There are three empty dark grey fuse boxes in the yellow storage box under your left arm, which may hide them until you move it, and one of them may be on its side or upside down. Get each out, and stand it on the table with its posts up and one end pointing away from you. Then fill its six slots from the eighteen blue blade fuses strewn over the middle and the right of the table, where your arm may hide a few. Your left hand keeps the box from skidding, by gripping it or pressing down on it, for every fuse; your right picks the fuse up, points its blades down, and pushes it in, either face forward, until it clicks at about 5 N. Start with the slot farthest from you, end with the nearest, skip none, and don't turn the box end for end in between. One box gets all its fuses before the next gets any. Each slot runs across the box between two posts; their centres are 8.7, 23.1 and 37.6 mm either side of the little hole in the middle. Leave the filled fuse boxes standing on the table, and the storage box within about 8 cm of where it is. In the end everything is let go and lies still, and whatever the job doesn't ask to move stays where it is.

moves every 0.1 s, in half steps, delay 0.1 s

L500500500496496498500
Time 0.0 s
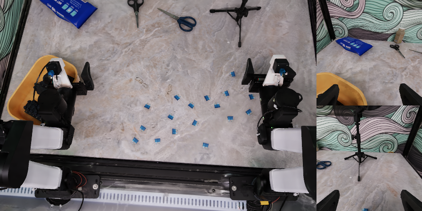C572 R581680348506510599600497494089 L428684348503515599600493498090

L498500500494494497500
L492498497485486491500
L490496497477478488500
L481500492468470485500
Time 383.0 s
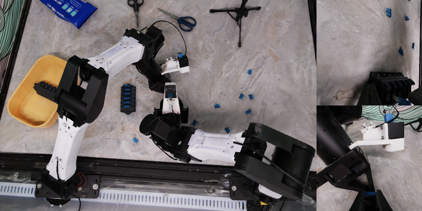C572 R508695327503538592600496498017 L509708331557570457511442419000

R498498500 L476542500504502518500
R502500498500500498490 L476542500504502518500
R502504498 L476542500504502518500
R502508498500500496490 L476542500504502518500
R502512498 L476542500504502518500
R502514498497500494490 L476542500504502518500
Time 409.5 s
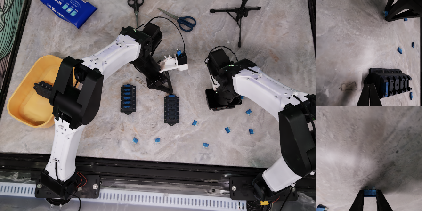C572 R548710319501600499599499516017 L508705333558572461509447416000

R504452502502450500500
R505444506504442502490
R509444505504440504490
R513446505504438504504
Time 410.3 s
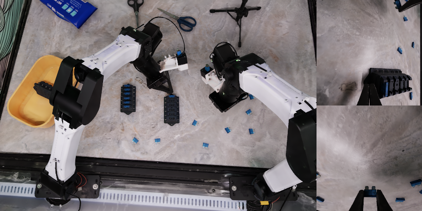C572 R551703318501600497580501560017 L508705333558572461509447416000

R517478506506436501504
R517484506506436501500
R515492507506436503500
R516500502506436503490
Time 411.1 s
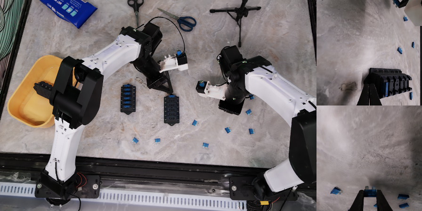C572 R555706318501600497534503594017 L508705333558572461509447416000

R503522510506458501490
R501520510504468502490
R503516506502480500504
R503510506502488500500
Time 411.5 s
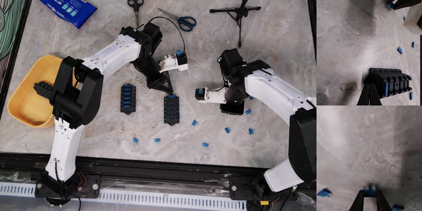C572 R555709318500600499516501599017 L508705333558572461509447416000

R504506504502492500490
R504504502500494500490
R504502500500494500504
R504502500
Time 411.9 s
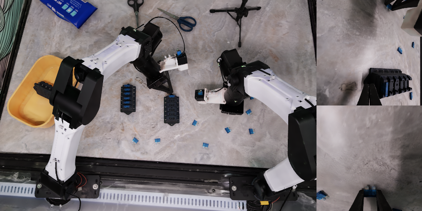C572 R555710319499600500513500599017 L508705333558572461509447416000

R504502500500496500531
R504500500500498500531
R504500500500498500519
hold
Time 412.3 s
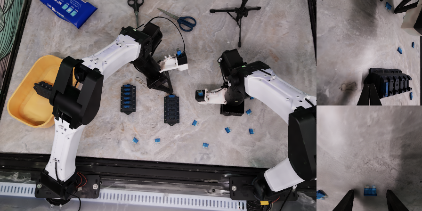C572 R556710319499600500512500599047 L508705333558572461509447416000

hold
hold
R500490500
R500480500
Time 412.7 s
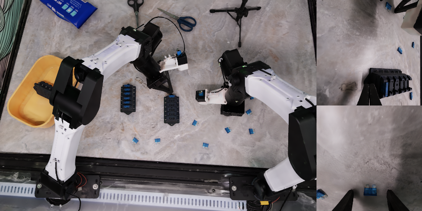C572 R556710319500600500511500599047 L508705333558572461509447416000

R498470500
R498462500
R496464504502522500500
R497468506504544500500
R498476504504582500500
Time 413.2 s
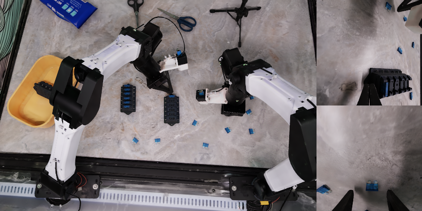C572 R556708318500600498514502599047 L508705333558572461509447416000

R498478504504614500500
R497478506504636500500
R497478506506646499500
R495478509506652499500
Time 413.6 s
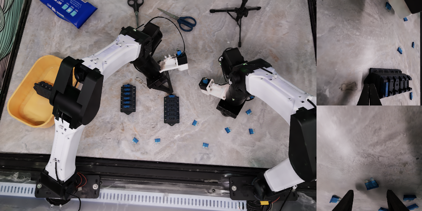C572 R556708317501600497559501580047 L508705333558572461509447416000

R495478511506656499500
R495478511508658499500
R495478511508658499500
R495478513508658499500
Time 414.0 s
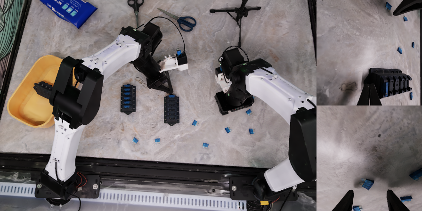C572 R557708317502600497598498522047 L508705333558572461509447416000

R495478513508658499500
R493478511508658499500
R493478511508658501500
R493478513508658501500
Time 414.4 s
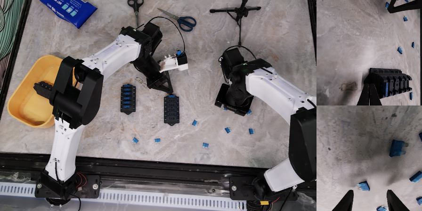C572 R556708316503600496587495451047 L508705333558572461509447416000

R493478513508658501500
R493480511508638499500
R495480513508618499500
R495480513507582505500
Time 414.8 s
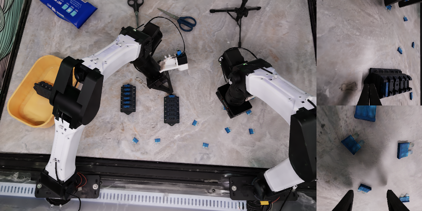C572 R556708316502600495535494407047 L508705333558572461509447416000

R497482512507554509500
R501484512506540521494
R503488510507536529494
R505492506506534536492
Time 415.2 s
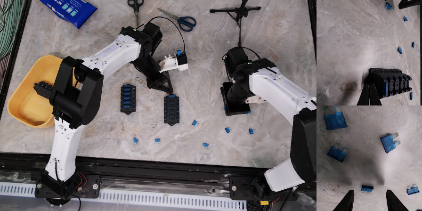C572 R556707317496600495508496400044 L508705333558572461509447416000

R500494504506532540495
R493492509507526533495
R489490511507520527500
R485486514508512517500
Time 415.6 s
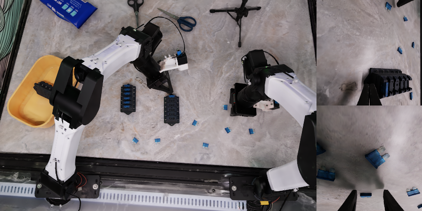C572 R559709316480598497493495400037 L508705333558572461509447416000

R489486511507508511500
R491486507507506507500
R495486507505504506500
R497486506504504504500
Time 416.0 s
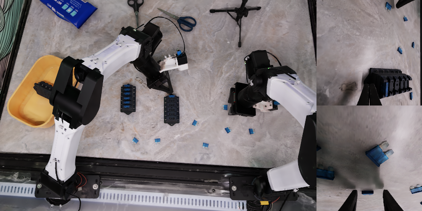C572 R557709317475597498491496400036 L508705333558572461509447416000

R497486506504504502500
R497488506
R498492504
R498496504
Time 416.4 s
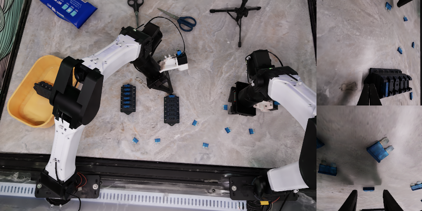C572 R557707318474596500490498401036 L508705333558572461509447416000

hold
hold
hold
hold
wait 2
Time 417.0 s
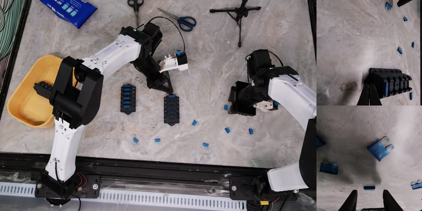C572 R557707318474596501489498401036 L508705333558572461509447416000

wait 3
R500502498 L502500498
R500504498 L504500496498500498500
R498506498 L505500493
R498510498 L505502491496502496500
R496514498 L507502489494502497500
R496516498 L507504487494502497500
R496520498 L507508487492502497500
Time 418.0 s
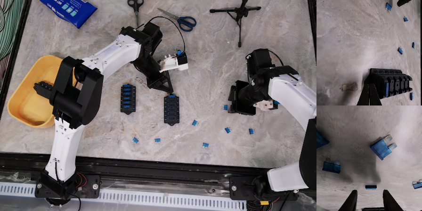C572 R557707319474596502489499401036 L508705333558572461509447416000

R497522494 L507512485492502499500
R497524492 L507514485490502499500
R499522490 L505516485490502499500
R499520490 L505516485490502499500
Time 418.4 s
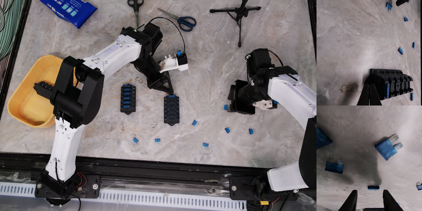C572 R557707319473596503489500401036 L508706333558571460509446416000

R499520490 L504516483490502499500
R499518488 L505514485492502499500
R499518488 L505514485492502499500
R499514490 L505512485492502499500
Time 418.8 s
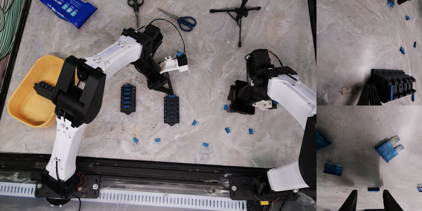C572 R557708319473596502489499401036 L508707333557571460509445417000

R500508496 L505510485492502499500
R500504498 L505508485492502499500
L505506485492502499500
L505506485494502499500
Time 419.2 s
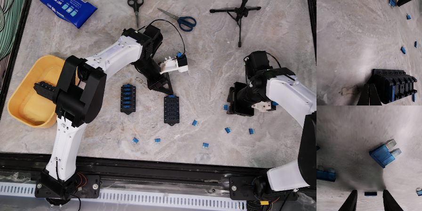C572 R557710318474596501489498401036 L508708332557571459510445417000

L503506488494502499500
L497512490496502502500
L491520493497500506500
L490520497499500508500
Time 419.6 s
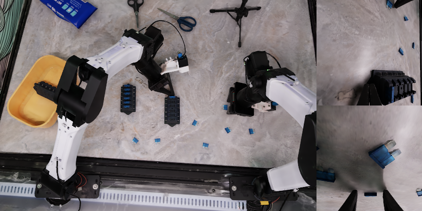C572 R557710318474596501489498401036 L509708331558569458508443418000

L486524497499500510500
L484530498501500512500
L480536500501500514500
L480534500501500514500
L478540500502500516500
L474546501502502518500
L474544501502502518500
L474544501502502518500
L474544501504502518500
L474544501504502516500
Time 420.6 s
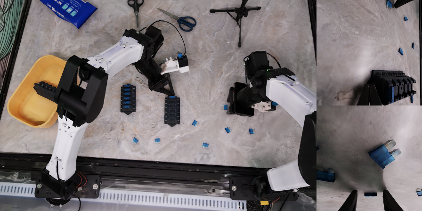C572 R557710318474596501489498401036 L509708331558569457508443419000

L474544501504502516500
L476544500504502516500
L474544501504502518500
L474544501504502518500
L474544501504502516500
L488502505507500505500
L503458510509500493500
L501452512513500493500
L500444516517500490500
L494426523523500488500
L491410529527500485500
L492424523521500490500
L491444515514500495500
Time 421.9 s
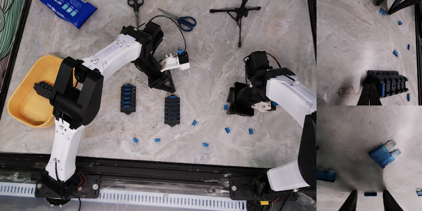C572 R557710318474596501489498401036 L510702333560569461506447415000

L493476507506500501500
L494494501502502504500
L496502498
L496510498503500506500
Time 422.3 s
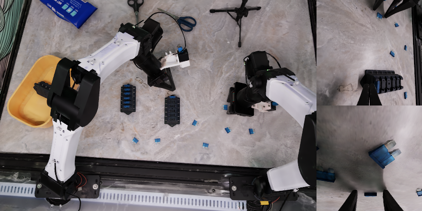C572 R557710318474596501489498401036 L510699333561569461505448415000

L494516499501500506500
L496522496499500508500
L496526496499500508500
L496526496499500508500
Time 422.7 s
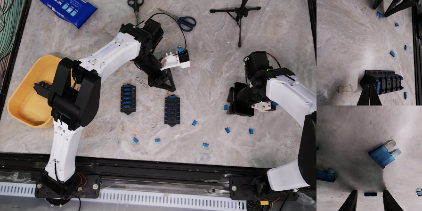C572 R557710318474596501489498401036 L510700332560569460505447415000

L496522496501500508500
L494520499501500508500
L494518501501500508500
L492516501501500508500
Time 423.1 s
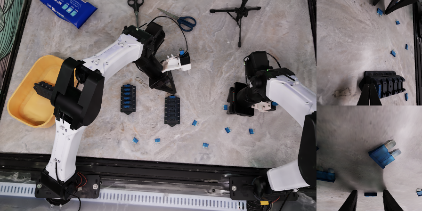C572 R557710318474596501489498401036 L510702331559569458505446416000

L492512503503498508500
L492506505505498506500
L492504505505498506500
L492504505505498506500
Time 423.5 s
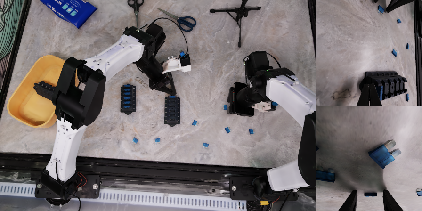C572 R557710318474596501489498401036 L510704331558570458505445417000

L492504505505498506500
L494502505
L498498504
L500492504
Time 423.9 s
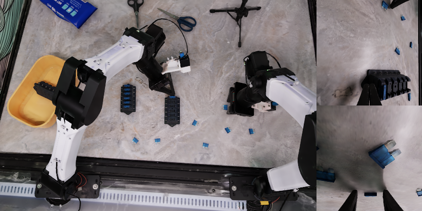C572 R557710318474596501489498401036 L509705331556572459507446416000

L500492502
L500490502
L500490500
L502490502
L502490502
L502490502
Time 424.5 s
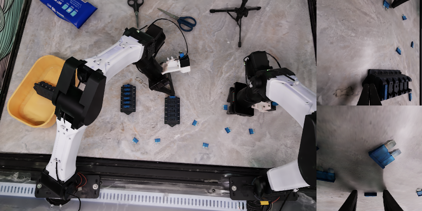C572 R557710318474596501489498401036 L509705331556572459508446416000

L502494500
L500496500
hold
hold
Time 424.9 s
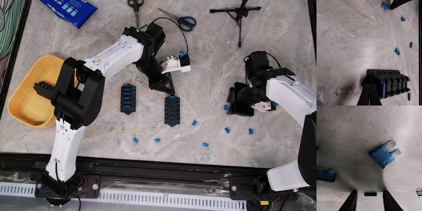C572 R557710318474596501489498401036 L509704331556572460507447415000

hold
L502502498498502498500
L504504496
L503510494494502499500
L503514492492502499500
L503520490492502501500
L503526490490502501500
L501530488488502501500
L501536488488502503500
L501534488488502503500
L501532488488502501500
L501528490490502501500
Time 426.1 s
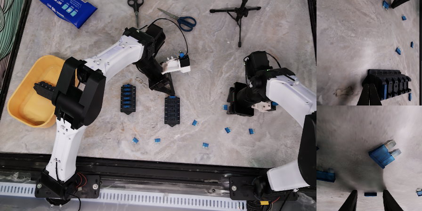C572 R557710318474596501489498401036 L509705331556572459508446416000

L501526490490502501500
L501526490490502501500
L501526490490502501500
L499528492492502503500
L496524496496502504500
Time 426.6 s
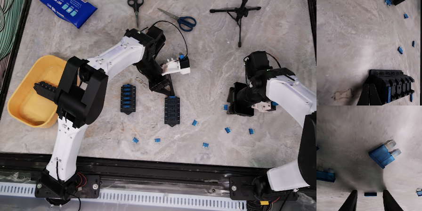C572 R557710318474596501489498401036 L509708330556571457508444418000

L494518499
L490524501501500508500
L488528501501500510500
L484534502503502512500
L484534502503502512500
L482538502503502514500
L480544502504502516500
L480544502504502516500
L480544502504502516500
L480544502504502516500
L480544502504502516500
L480542502503502514500
L480542502503502514500
L480542502503502514500
L480542502503502514500
R500500500500500500471 L480542502503502514500
R500500500500500500471 L480542502503502514500
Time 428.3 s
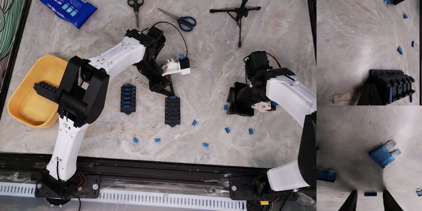C572 R557710318474596501489498401028 L509708330556570456508443418000

R500500496498500500487 L480542502503502514500
R500500496498500500491 L480542502503502514500
R500500496498500500491 L480542502503502514500
R502500496498500500491 L480542502503502514500
R500494496500498496490 L480542502503502514500
R500490496503494494490 L480542502503502514500
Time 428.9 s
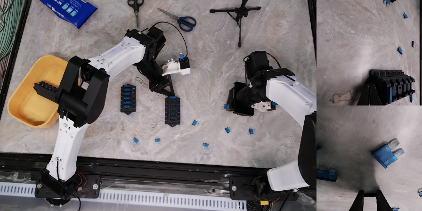C572 R557710319473596502489499401017 L509708330556570456508443418000

R498474496511486487490 L480542502503502514500
R496460500518478480490 L480542502503502514500
R495446507526472473490 L480542502503502514500
R493442511531468469490 L480542502503502514500
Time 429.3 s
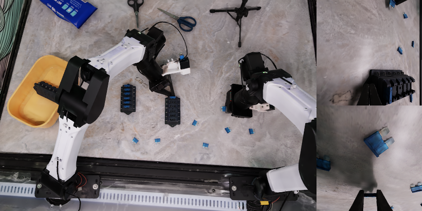C572 R555707316478598502496501400017 L509708330556570456508443418000

R489440515535466466490 L480542502503502514500
R486440519537466464490 L480542502503502514500
R480440524539466464490 L480542502503502514500
R476438526539466464490 L480542502503502514500
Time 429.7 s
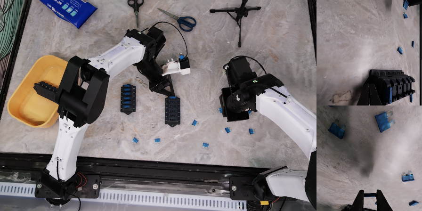C572 R551701313492599511516512402017 L509708330556570456508443418000

R473438529541468466490 L480542502503502514500
R469436529541468466490 L480542502503502514500
R465438528543468468490 L480542502503502514500
R461438530543468468490 L480542502503502514500
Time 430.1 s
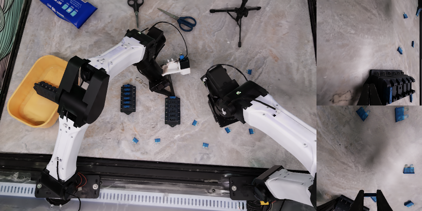C572 R544697312505597524538520410017 L509708330556570456508443418000

R457440530543470468490 L480542502503502514500
R455440533543470470490 L480542502503502514500
R451444531543470470490 L480542502503502514500
R451452529541470468490 L480542502503502514500
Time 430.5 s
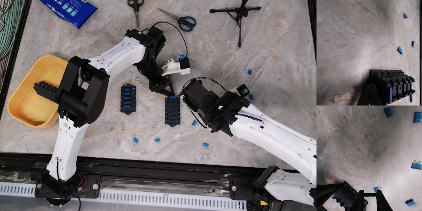C572 R536691312512591540558526423017 L509708330556570456508443418000

R449454529543470466490 L480542502503502514500
R447454531543470468490 L480542502503502514500
R447454533543468468490 L480542502503502514500
R445454534543468470490 L480542502503502514500
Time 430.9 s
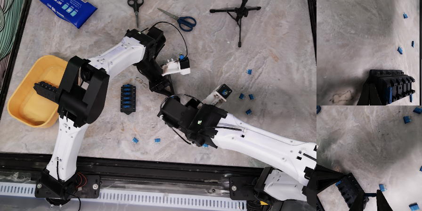C572 R529689311518582555575524439017 L509708330556570456508443418000

R443456534543468472490 L480542502503502514500
R439456534544468474490 L480542502503502514500
R441458536544466474490 L480542502503502514500
R441458536544466474490 L480542502503502514500
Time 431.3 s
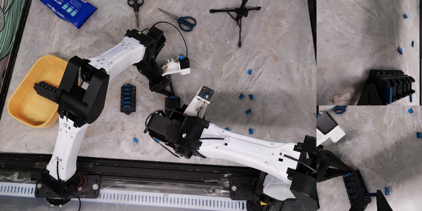C572 R522688311519570569589518457017 L509708330556570456508443418000

R445462538544466474490 L480542502503502514500
R451470535543466472490 L480542502503502514500
R459476534541466470490 L480542502503502514500
R459476534541466472490 L480542502503502514500
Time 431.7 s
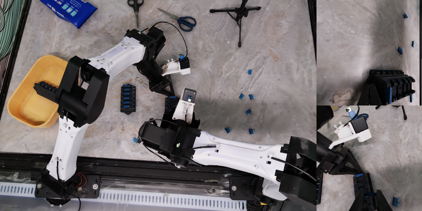C572 R516687314513557581597509478017 L509708330556570456508443418000

R463478536538472478490 L480542502503502514500
R464482538535478485490 L480542502503502514500
R468490537527486493490 L480542502503502514500
R473494537522494502490 L480542502503502514500
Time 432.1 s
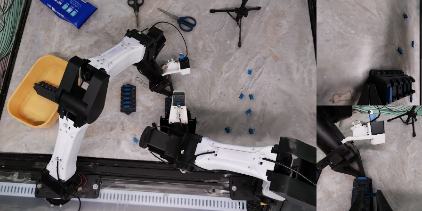C572 R513690316506546589600496495017 L509708330556570456508443418000

R479490532519500506490 L480542502503502514500
R485488530517502508490 L480542502503502514500
R489488529515504509490 L480542502503502514500
R493492529513506509490 L480542502503502514500
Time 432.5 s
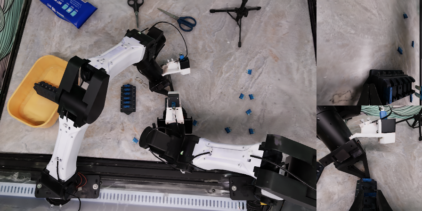C572 R511693318503543590600494499017 L509708330556570456508443418000

R493494527511506509490 L480542502503502514500
R494494525511506509490 L480542502503502514500
R494490521511504507490 L480542502503502514500
R494490521511504507490 L480542502503502514500
